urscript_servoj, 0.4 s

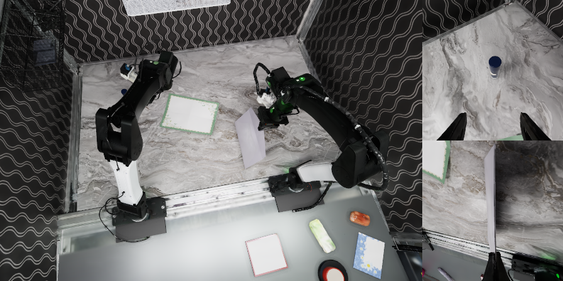R joints 15 77 63 -74 -19 16, 204 -194 141, -4 33 -94, -3 -94 -33, 1. L joints -26 118 102 -66 -44 -79, 432 234 148, 38 60 -71, 84 -54 -1, 62. Camera -111 50 889, 37 -7 -93, -18 -98 0
servoj([0.2576, 1.3367, 1.1042, -1.2868, -0.3370, 0.2869]) # right
rq_move(251) # right
servoj([-0.4500, 2.0521, 1.7755, -1.1572, -0.7765, -1.3755]) # left
rq_move(85) # left

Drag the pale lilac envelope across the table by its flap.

servoj([-0.0441, 1.6378, 1.4035, -1.2809, -0.3764, 0.1496]) # right
rq_move(255) # right
